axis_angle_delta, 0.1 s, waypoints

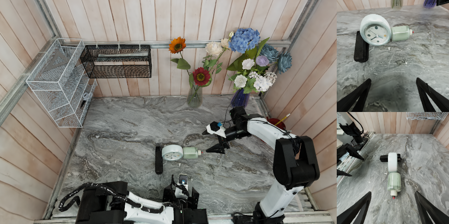R 319 -124 137, -3 86 -50, 100 4 0, 86. L 137 4 63, 80 -13 -58, -17 -98 -1, 93. Camera -115 59 883, 64 -1 -77, -3 -100 -1

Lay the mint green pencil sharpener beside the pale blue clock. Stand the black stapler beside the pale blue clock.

done
